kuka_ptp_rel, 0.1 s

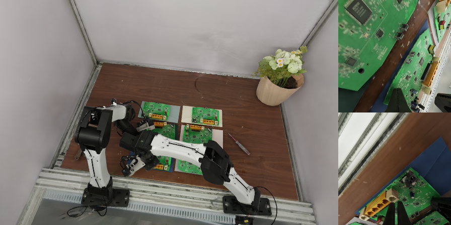R joints 71 132 116 -68 3 -58, 150 135 54, 5 3 -100, 77 64 6, 5. L joints -9 113 63 -61 40 44, 239 162 20, -37 -60 -71, -55 -47 69, 2. Camera -149 36 959, 54 2 -84, 5 -100 2

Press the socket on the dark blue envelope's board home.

R: PTP_REL {A1 0.02, A2 0.06, A3 -0.12, A4 0.18, A5 0.00, A6 0.02}
R: GRIP(3.7)
L: PTP_REL {A1 0.07, A2 0.11, A3 0.03, A4 -0.20, A5 0.13, A6 0.14}
L: GRIP(2.2)
